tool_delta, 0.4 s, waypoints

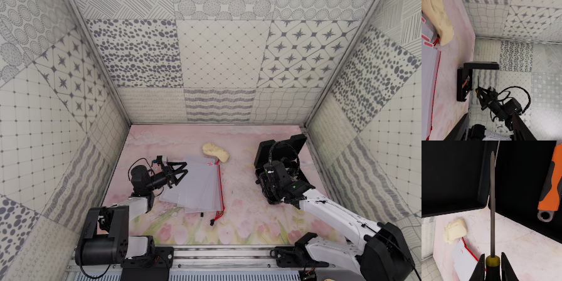R 246 757 406, -7 75 66, 37 63 -68, 16. L -111 694 418, 86 4 51, 0 -100 8, 49. Camera 881, 0 77 64, 100 0 0

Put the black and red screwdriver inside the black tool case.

R555526537465525495484 L518494472500520497501
